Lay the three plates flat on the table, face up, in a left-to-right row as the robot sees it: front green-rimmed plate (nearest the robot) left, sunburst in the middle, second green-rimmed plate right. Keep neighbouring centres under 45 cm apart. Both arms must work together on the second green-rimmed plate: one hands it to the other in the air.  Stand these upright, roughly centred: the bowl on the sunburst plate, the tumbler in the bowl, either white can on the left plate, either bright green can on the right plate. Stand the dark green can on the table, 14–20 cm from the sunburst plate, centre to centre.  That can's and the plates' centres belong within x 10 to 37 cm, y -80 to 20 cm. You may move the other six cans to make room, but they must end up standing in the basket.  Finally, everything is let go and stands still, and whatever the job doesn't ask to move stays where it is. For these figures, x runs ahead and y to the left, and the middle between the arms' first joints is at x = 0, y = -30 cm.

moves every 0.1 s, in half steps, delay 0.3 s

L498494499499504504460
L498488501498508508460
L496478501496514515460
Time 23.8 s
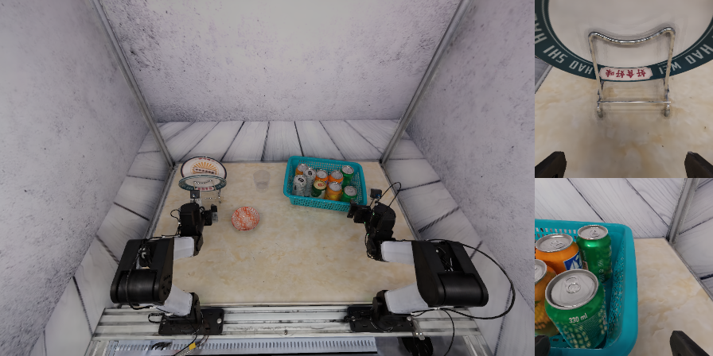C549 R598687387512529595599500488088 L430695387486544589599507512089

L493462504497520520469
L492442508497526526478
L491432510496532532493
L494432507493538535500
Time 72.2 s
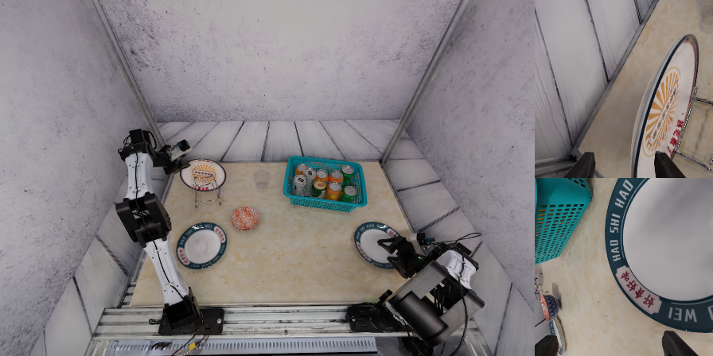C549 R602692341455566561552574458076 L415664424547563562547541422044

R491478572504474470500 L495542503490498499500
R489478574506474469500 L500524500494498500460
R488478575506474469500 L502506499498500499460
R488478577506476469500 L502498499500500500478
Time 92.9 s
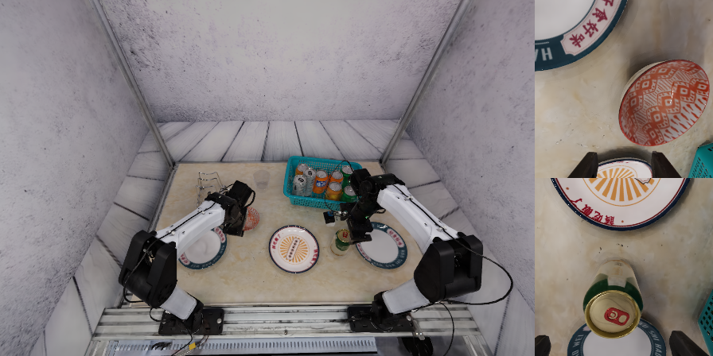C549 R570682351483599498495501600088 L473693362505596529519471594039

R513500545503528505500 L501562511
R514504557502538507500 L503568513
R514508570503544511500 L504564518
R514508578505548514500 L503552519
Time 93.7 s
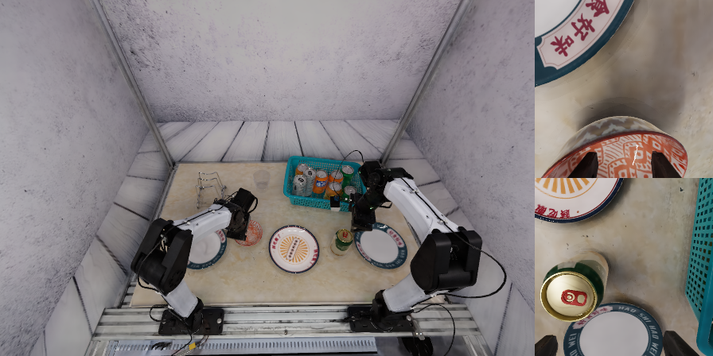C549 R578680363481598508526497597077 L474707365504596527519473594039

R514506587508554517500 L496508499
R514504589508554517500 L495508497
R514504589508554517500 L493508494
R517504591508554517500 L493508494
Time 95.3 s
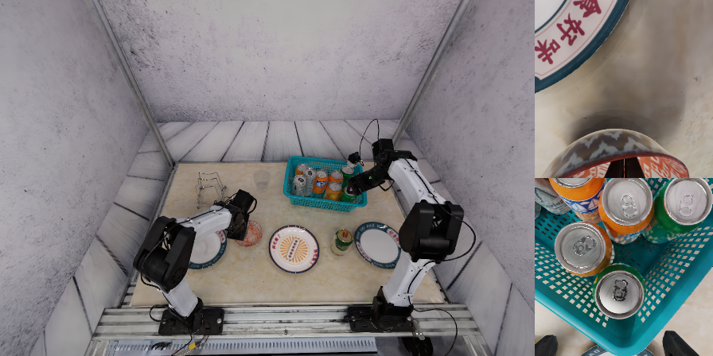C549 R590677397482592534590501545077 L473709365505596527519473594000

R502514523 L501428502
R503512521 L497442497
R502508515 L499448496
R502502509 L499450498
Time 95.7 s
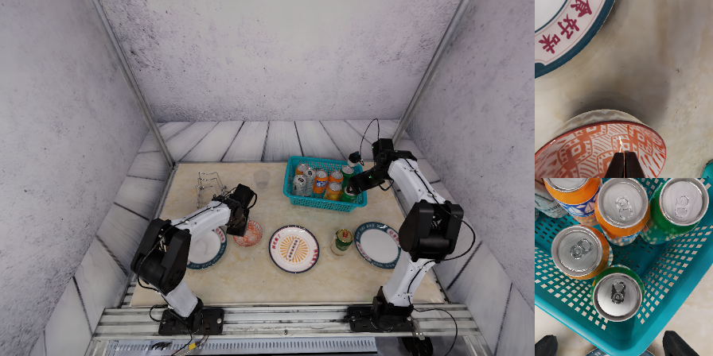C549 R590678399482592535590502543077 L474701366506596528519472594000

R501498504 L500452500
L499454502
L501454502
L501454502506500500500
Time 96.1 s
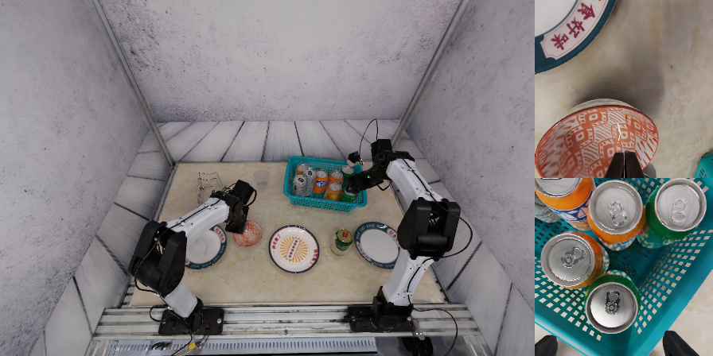C549 R590679400482592536591501542077 L474697366505596526519473595000

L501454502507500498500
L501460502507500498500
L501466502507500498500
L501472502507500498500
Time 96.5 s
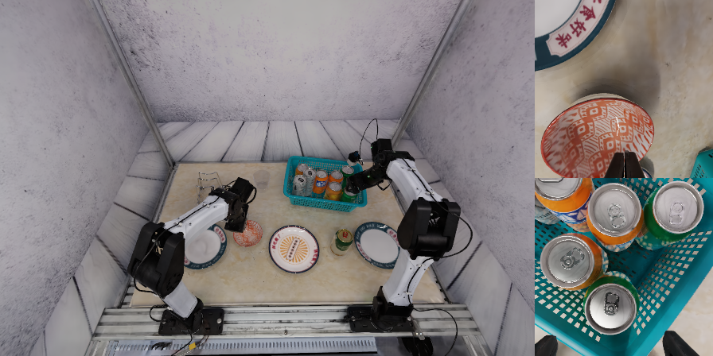C549 R590679401482591536591501542077 L474694366505597526519474595000

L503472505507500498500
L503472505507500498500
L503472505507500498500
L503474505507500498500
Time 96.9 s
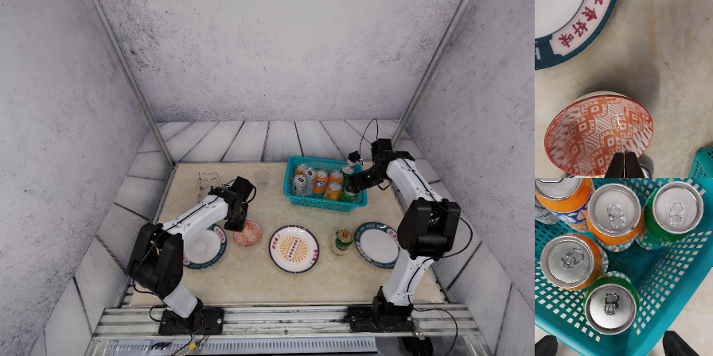C549 R590679401482591536591501542077 L474694365505597526519474595000

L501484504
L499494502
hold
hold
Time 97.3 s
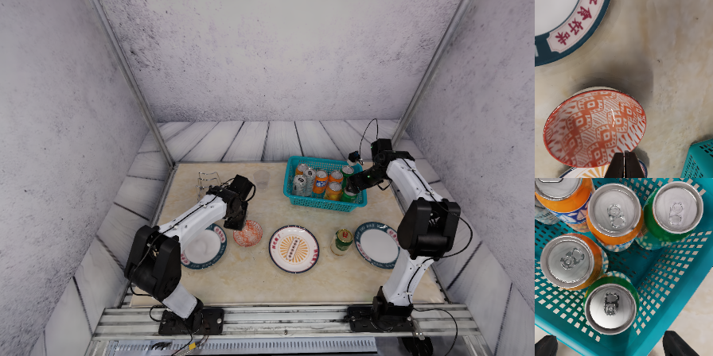C549 R590679401482591536591501542077 L474690366506596529519471594000

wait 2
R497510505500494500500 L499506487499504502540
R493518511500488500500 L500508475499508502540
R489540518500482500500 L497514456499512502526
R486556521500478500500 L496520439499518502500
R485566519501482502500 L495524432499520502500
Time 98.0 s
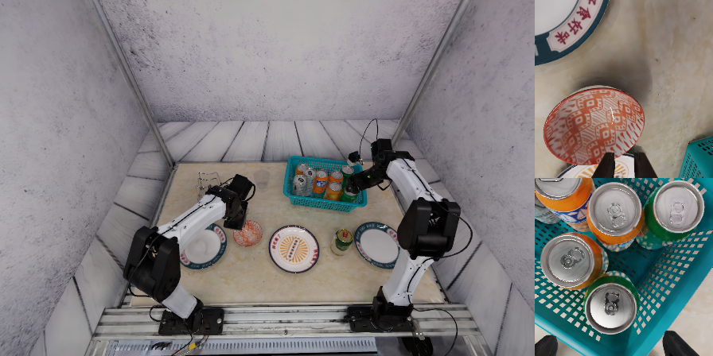C549 R590679401482592536590501543077 L474690365506596529519471594039

R487570511503486503500 L497526433500522500500
R487568503503490505500 L501530436500522500500
R489560503503494505500 L502534438498522499500
R490540508503496505500 L508546455498518499500
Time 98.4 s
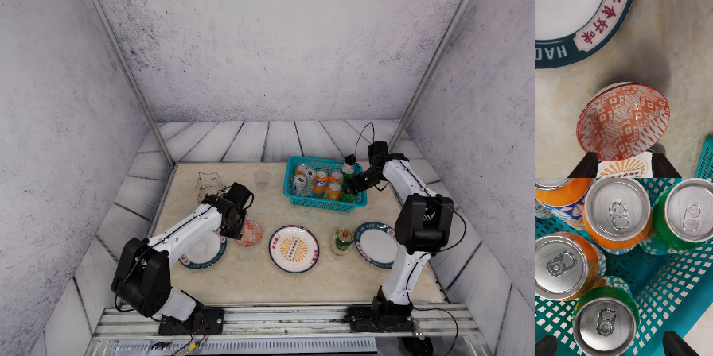C549 R590687403481592534587500549077 L472691355507596528527471592039

R490524508503496505500 L510556472499516498500
R491516504503496505500 L511558489499510498500
R490514499 L511550499499508498500
R490516497 L512534503499506496500
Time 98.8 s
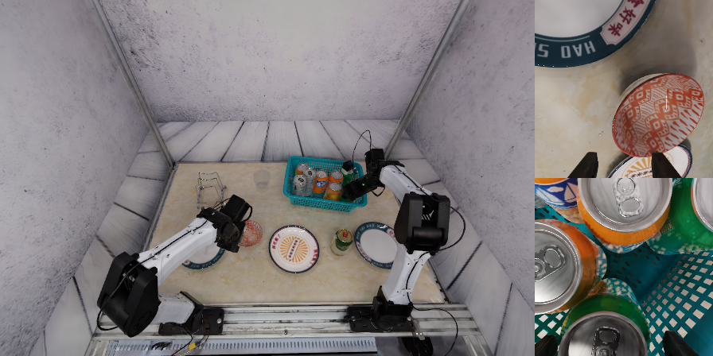C549 R590693403481592534587500550077 L472696348509596527535472589039

R491516495499496504500 L510528501
R491514494 L505522495
R495510497 L505522491
R496504499499498502476 L503538495494502500500
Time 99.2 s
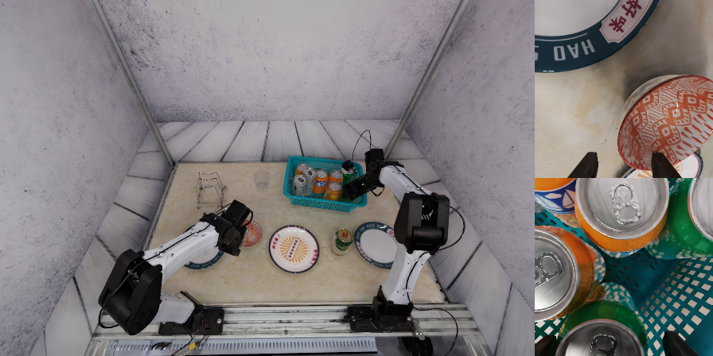C549 R589694404480591535586500551077 L473700349511595528536470588039

R498500501500500500476 L505554497494502500500
R498500501500500500487 L504560501
R499500502500500500488 L507552506
R500500500500500500488 L508532508
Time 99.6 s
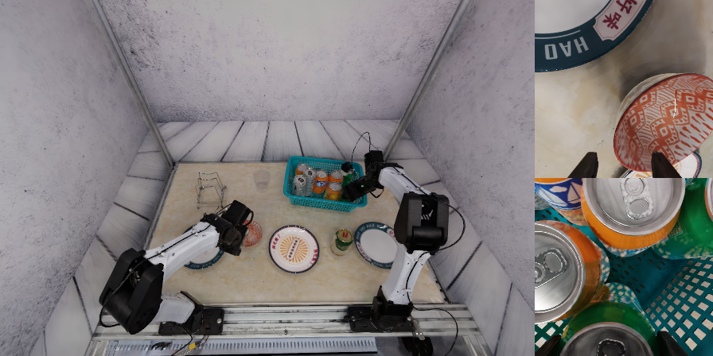C549 R589695403478591534586501552066 L473703349511596527537470588039

R500500500500500500488 L507520504
R499482502 L504512499
R500464500 L501512496
R499436502 L500514494
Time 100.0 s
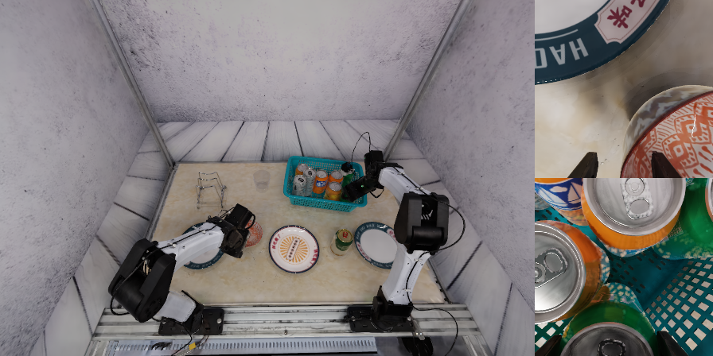C549 R588695403478591534586501552066 L474708350511596527537471588039

R499406502 L498514491
R500408500 L498512491
R500398500 L500508494
R499396498 L501504498
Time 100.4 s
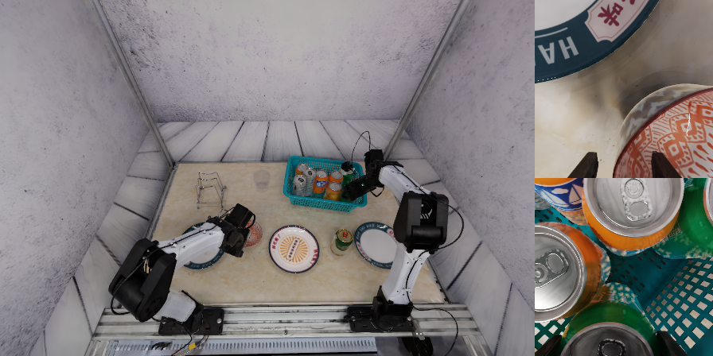C549 R589691403478592532586503552066 L475708350512595527537470588039

R499388498
R499382502506500500490 L498500499500500500461
R501388496 L498500499500500500461
R500406494 L500500500500500500482
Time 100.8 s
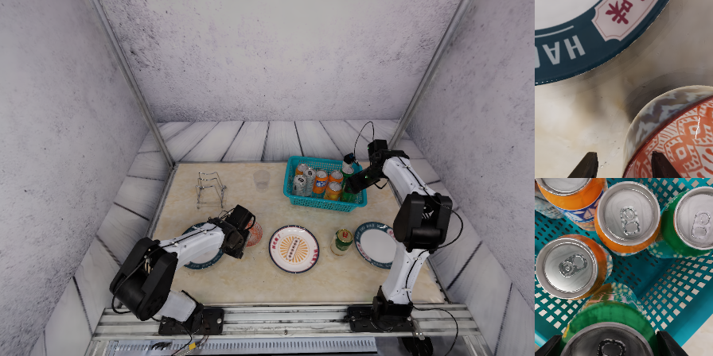C549 R589679404478592532586502552066 L475709349512596526538471588039

R497422489 L497502495
R496446484 L497502495
R498464485 L497502495
R499472489 L497486495
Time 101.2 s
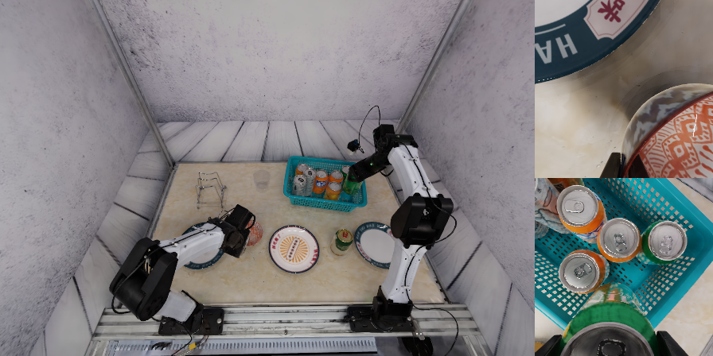C549 R589666406478592534586501551066 L475709350513595528538470588005

R499472496 L497472495
R499470502508500500490 L497448497
R499466504511500499490 L499430498
R499468504511500499490 L503426505
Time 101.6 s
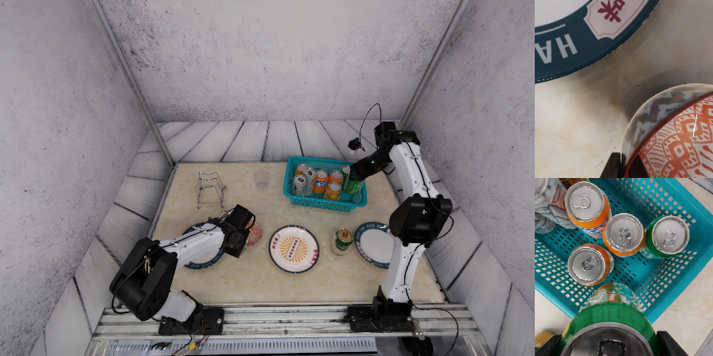C549 R589666403478593530586504551066 L475709350512595527538470588005

R499474502508500500490 L508422515509500496496
R500478500506500500490 L511426520512500495496
R500480500506500500490 L511430520512500495496
R501482498 L509434521512500493496
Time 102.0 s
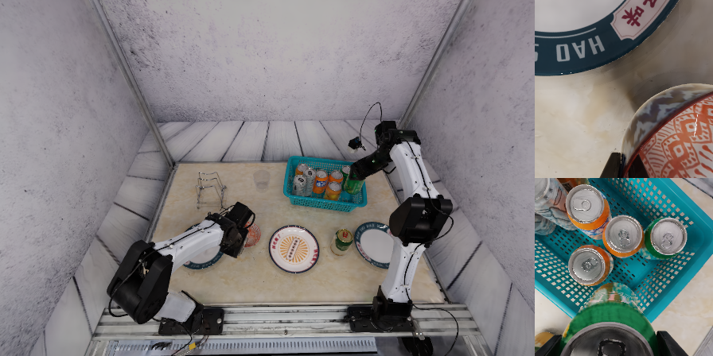C549 R589664404478592531586503551066 L473703347509597521538477589005

R501488498 L509438521514498493496
R501488498 L511442522514500493496
R501488498 L513442522514500493496
R501492498 L512442524515498492496
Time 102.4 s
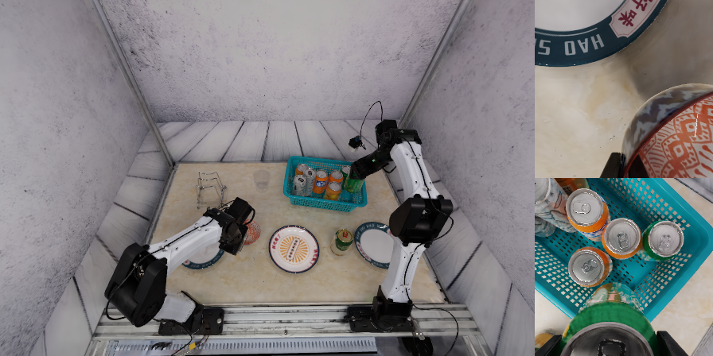C549 R589664404478592532586502551066 L473699347508598520539478590005

R501496498 L512442524517498492496
L512448524517498492496
R500504500 L512454524517498492496
R499506502 L512456526517498492496
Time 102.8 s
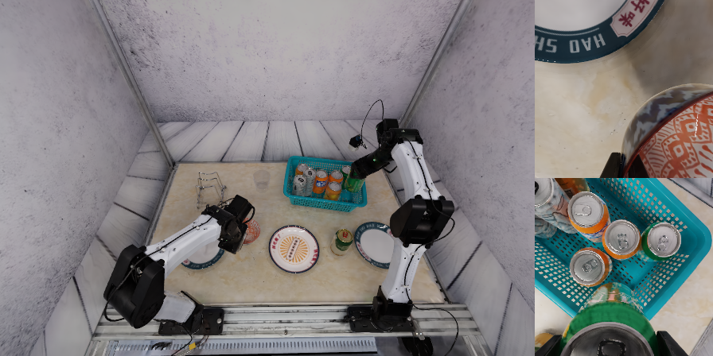C549 R589662404478592534586501551066 L473696346508598520539479590005

R499506502 L512458526517498492496
R499506502 L513458528517498492496
R499506502 L513458528517498492496
R499506502 L512462526515498492496
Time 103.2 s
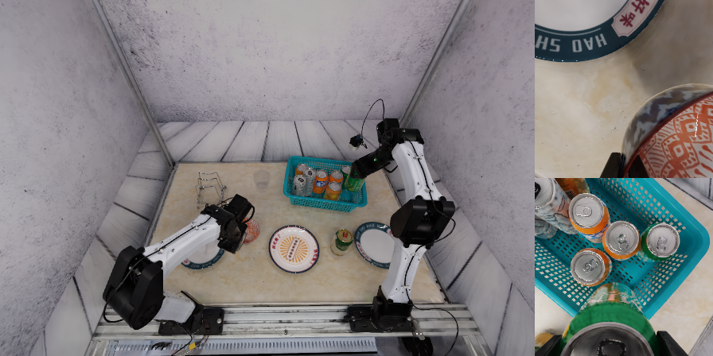C549 R589661404478591534586501551066 L473695346508598519539479590005

R499506502 L506476516512498495496
R499506502 L502492509507500498496
R499506502 L500500506
R499506502 L499502504
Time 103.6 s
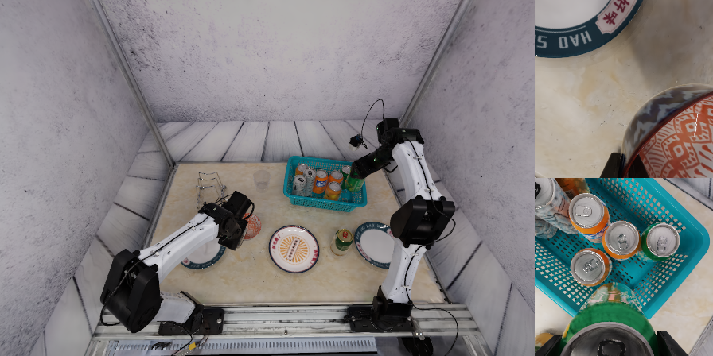C549 R589661404478591534586501551066 L474690349511596525538472588005

R500506500 L499504502
R500506500 L499504502
R500506500 L498504501
R500504500 L498504499
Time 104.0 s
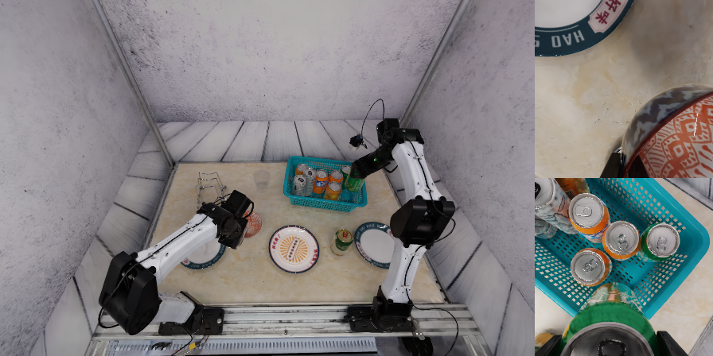C549 R589661404478591534586501551066 L474690349512596527538471588005

L499504498
L499506498
L499504498
L499504498
L499504498
R508502486498496501490 L511506497498506501496
R514502471496492501490 L522508494498512501496
R520498449494486500490 L543508493498522501496
R530482435496482501490 L560508493498530499496
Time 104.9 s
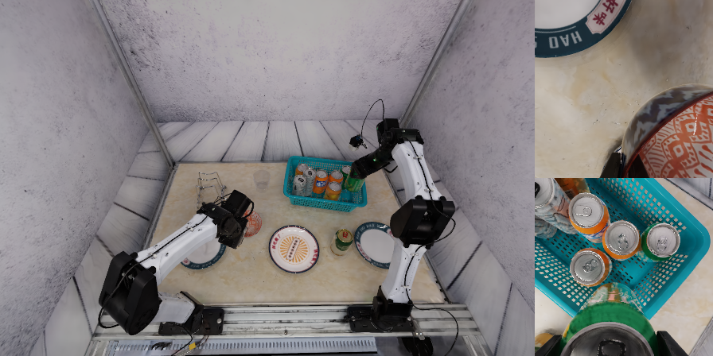C549 R589662404478592534585501552066 L475690350512595527538470588005

R531464421499480502490 L574504495501536498496
R527458416503478503490 L583498499502538494496
R522466411501476504490 L589494501502540492496
R517476411501476504490 L591494500502542492496
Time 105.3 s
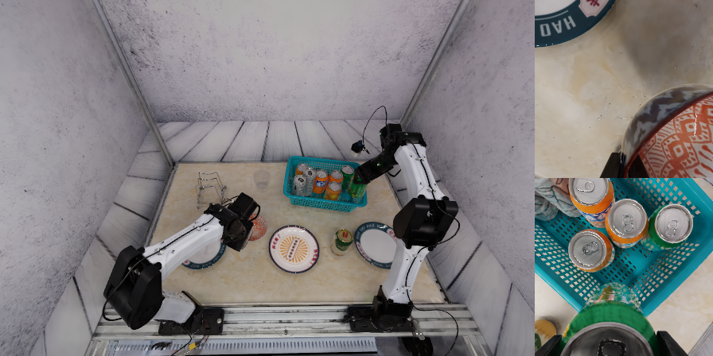C549 R594664398477593528582503557066 L481693347512596523549474583005

R516488415498476506490 L590496497500544492496
R516496415498476506490 L591496493500544492496
R516502417498474506490 L591496493500544492496
R515508419501474504490 L593496492500544492496
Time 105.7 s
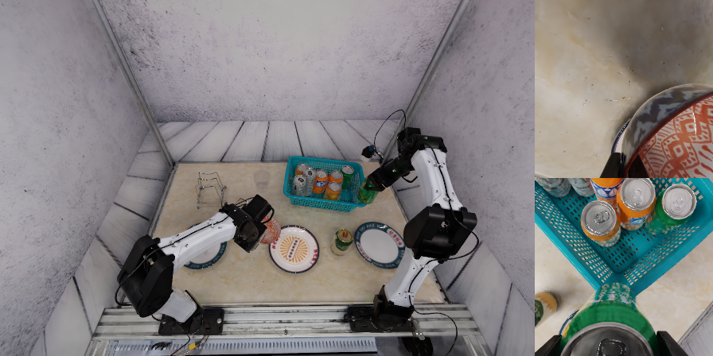C549 R598661388474593528577502563066 L491694347516596522562473573005

R514516423501474504490 L591502491500542492496
R515522429500474506490 L587510490500542492496
R515530438502474507490 L570530492498534491496
R515534444502474507490 L555544494498528491496
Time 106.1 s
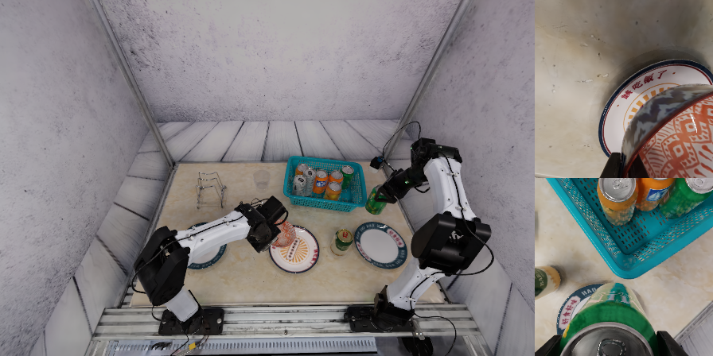C549 R604664375471593524570503572066 L505695346522596517577472557005

R513540445505476505490 L540544498498518491496
R510538447505476505490 L526544495498512493496
R508538448505476505490 L519532493497508495496
R509538451505476505490 L515520492497506495496
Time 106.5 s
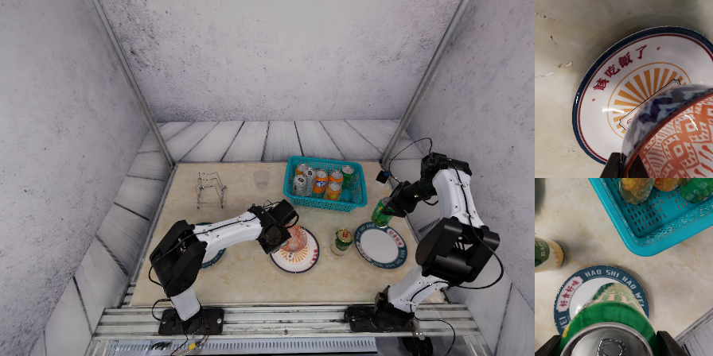C549 R609670368469593522563503577066 L512700346525596515583471547005

R507542452504478507490 L514508493497506495496
R504548453504480507490 L513506491497506495496
R498552462504484507490 L509506488495506497496
R493554471504488507490 L507508488495504497496
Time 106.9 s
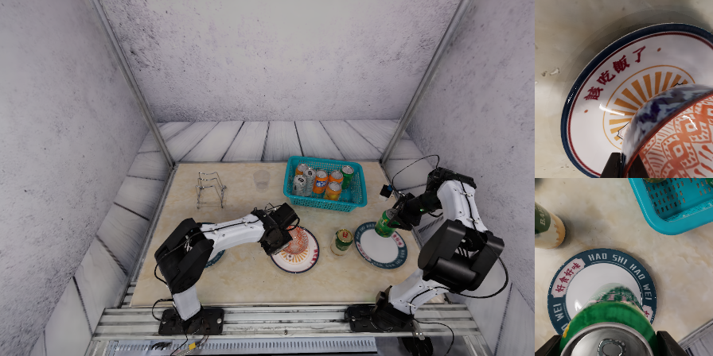C549 R613680360467592520555502584066 L513704346526595516584470545005

R488544482504492507490 L507514489494504498496
R487534488502496507490 L505522491
R488516493502498507490 L501524496
R486502492500498508490 L501524498
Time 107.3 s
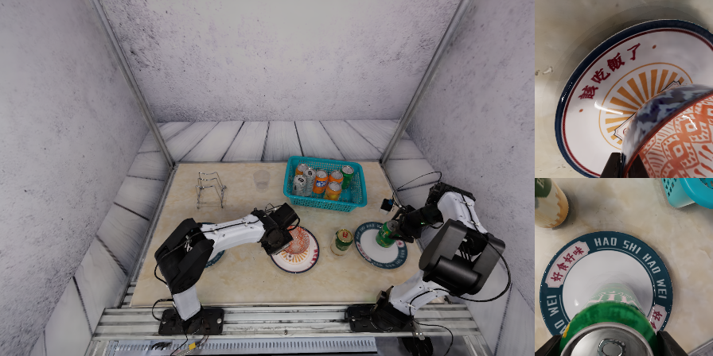C549 R615690356466592519549501587066 L514705346527595514584469544005

R484496490497500510490 L502514501
R481494487495500511490 L502510501
R479494484495500511490 L499508498498500501524
R480494482494500513490 L497506497498500501524
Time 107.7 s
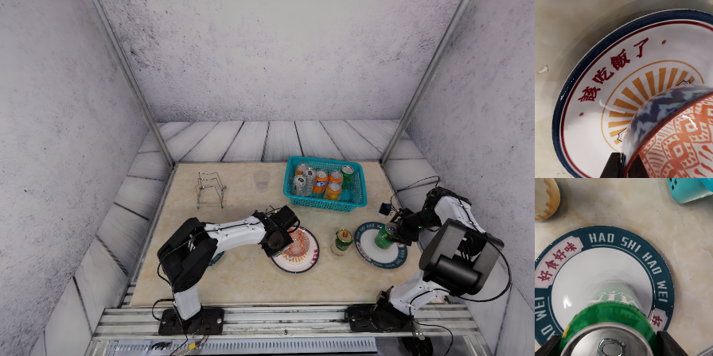C549 R615693357467592521548497588066 L514707345528595514584469544005

R480502482495500511490 L495506497498500501518
R484512483493500511490 L491506494
R487518486494500507490 L484490491
R492520490495500505490 L480474489
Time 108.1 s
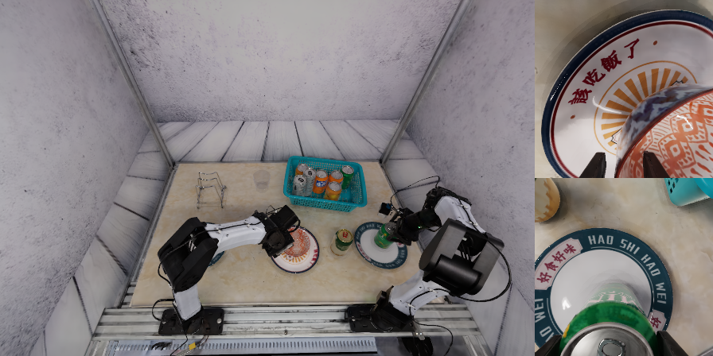C549 R615693356465591521548498588066 L515707346530594514584467543027

R496516493 L471446492500500506540
R499512498 L468418498505502503540
R499510498498502501523 L468414527515508504540
R499510498498502501523 L470426552524512504522
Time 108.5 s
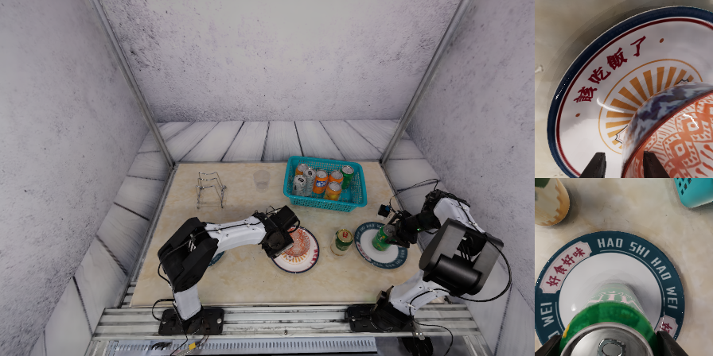C549 R613694355463591520548500588066 L513707344527596512585471543046

R499508496498500501517 L464454571528514510513
R500510494 L460472578531514515500
R505494491 L465474584533516515500
R507480489 L470472589536518514500
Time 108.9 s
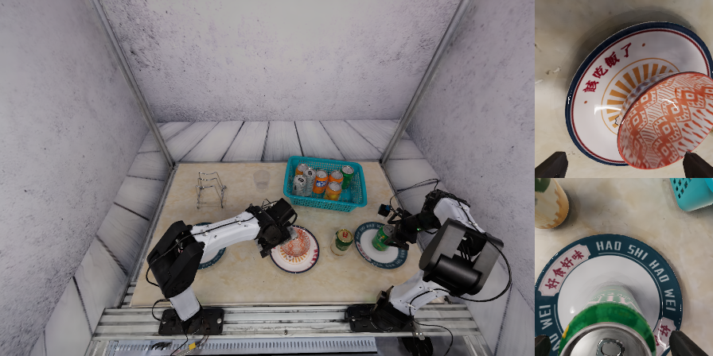C549 R613694356462590521548499588087 L510698348528595517587468537088

R510452486 L475474595538518512500
R514428487 L475478595538518512500
R512412485499500498500 L477480593538518512500
R506408479499500498500 L478478591536518512500
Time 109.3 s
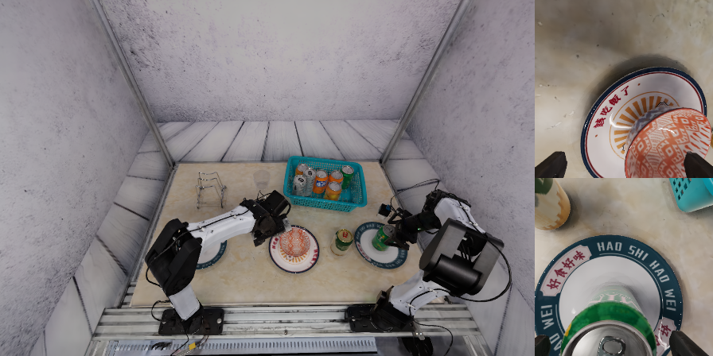C549 R613692356462590521548500588088 L505696359525593527592469525088

R498430477 L484478576532514511500
R494436478498500499500 L483478578532514511500
R495438480500500500500 L484476585534514511500
R496444482501500498500 L479476596536514512500
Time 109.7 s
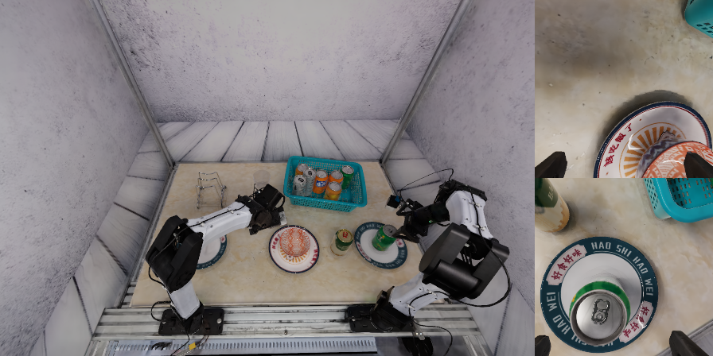C549 R616677356465590526549494587088 L502696369523590537595471512088

R499448487503500497500 L475474601538514512500
R497472487 L477468603541516511500
R497488487 L478464604543516511500
R501498490494500500500 L480462604543518511500
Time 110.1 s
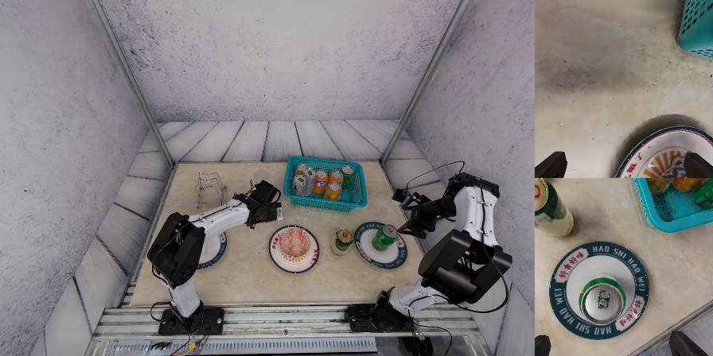C549 R616668356466589530548490587088 L499696378522586545597475501088

R502500492494500498500 L482464605543518511500
R504500493 L482462605543518511500
R503500495 L482460605543518511500
R505500495 L483458601543518511500
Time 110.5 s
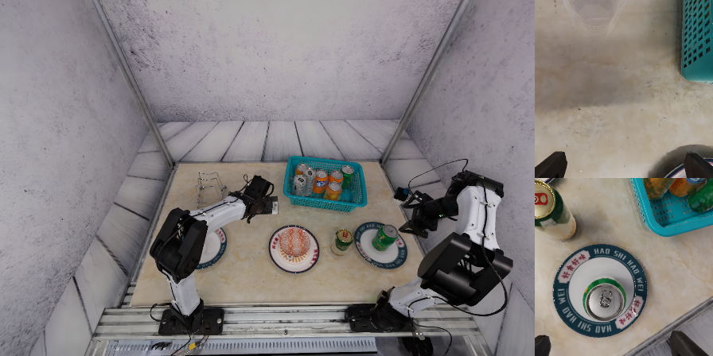C549 R615667355465589530548490587088 L495696390522580555597481489088

R505502495 L487458596541516509500
R505504497 L491458578534514505500
R505506497 L496460569530512504500
R504506499 L498458562529510501500
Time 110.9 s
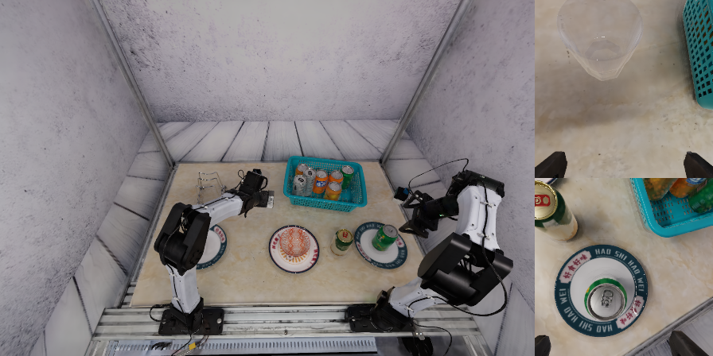C549 R615666354465589530548490587088 L491695402522573565597490478088

R504504499 L499462558527510501500
R502504501 L496464553523508500500
L497466549521506499500
L498464545519506499500
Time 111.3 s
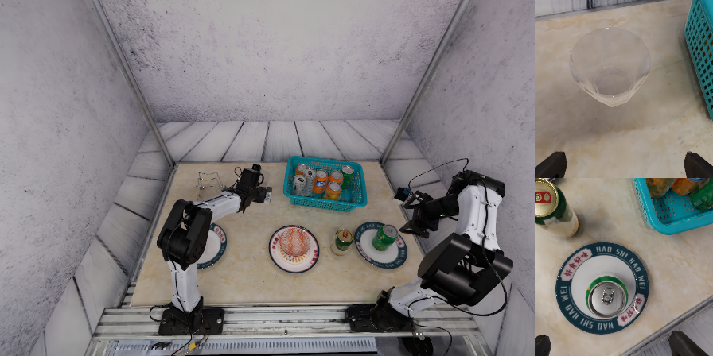C549 R615666354466590528548491587088 L490694408524568570596495472088

L499466543519506499500
L497468543519504499500
L497470541517504498500
L499470535515502498500
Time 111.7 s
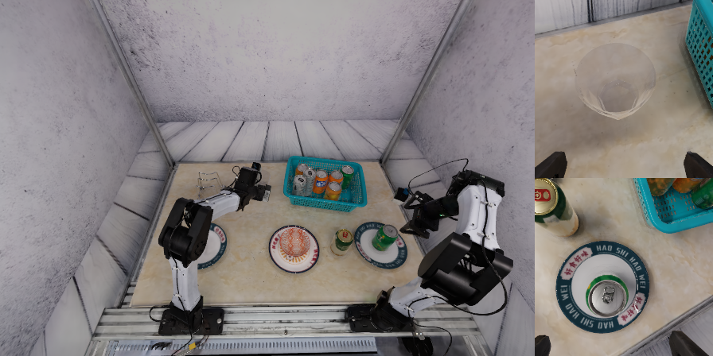C549 R616667354466590528548491587088 L489694412525565572595499468088

L501468529514500495500
L502468525512500495500
L502470523512500495500
L500470523510500494500
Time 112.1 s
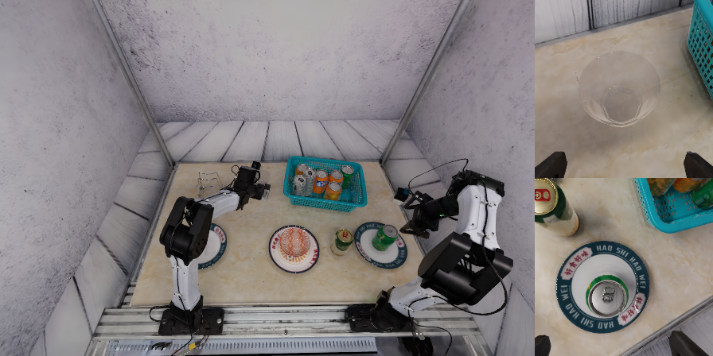C549 R616667354466590528548491587088 L488694414525563573594501467088

L501474521509500496500
L498482514507498498500
L500496506
hold
